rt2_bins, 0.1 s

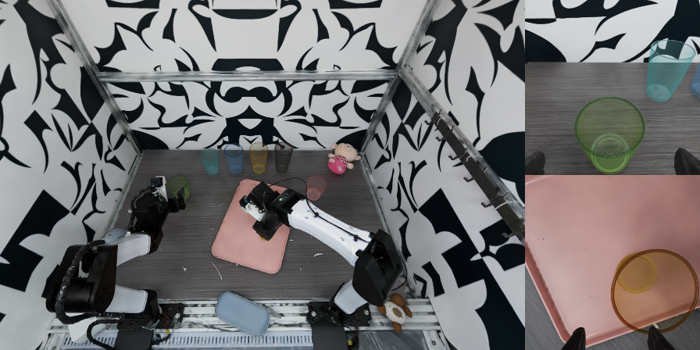R 242 -62 145, 20 21 -96, 81 -59 4, 40. L 405 298 138, 96 -1 -28, -1 -100 0, 89. Camera -121 -47 902, 62 -1 -79, -1 -100 1

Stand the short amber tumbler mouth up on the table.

0 128 128 127 128 128 128 142 128 128 128 128 128 128 0
